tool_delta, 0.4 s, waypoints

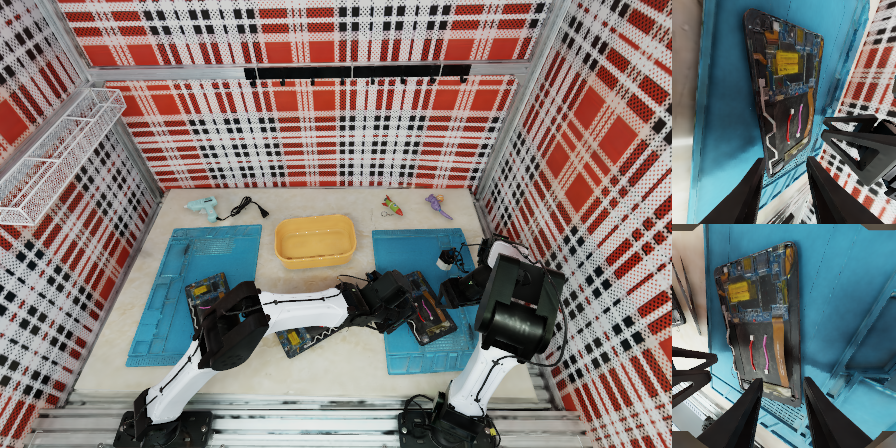R 276 828 422, -40 92 4, 88 37 30, 42. L 169 822 388, 62 74 25, 70 -67 26, 43. Camera 873, -1 76 65, 100 2 0

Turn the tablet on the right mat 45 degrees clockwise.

R501499498501501500501 L505504504497503500499
